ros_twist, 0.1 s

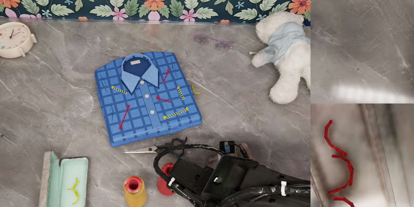R 155 -181 49, 24 -32 -92, -11 -95 31, 2. L 159 333 135, 38 6 -92, 15 -99 -1, 14. Camera 1 -3 702, 52 -1 -85, 0 -100 1

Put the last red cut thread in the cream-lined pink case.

right_twist: {linear: {x: -0.002, y: -0.015, z: -0.011}, angular: {x: -0.06, y: 0.03, z: 0.00}}
right_gripper: {position: 0.000}
left_twist: {linear: {x: 0.000, y: 0.000, z: 0.000}, angular: {x: 0.00, y: 0.00, z: 0.00}}
left_gripper: {position: 0.014}
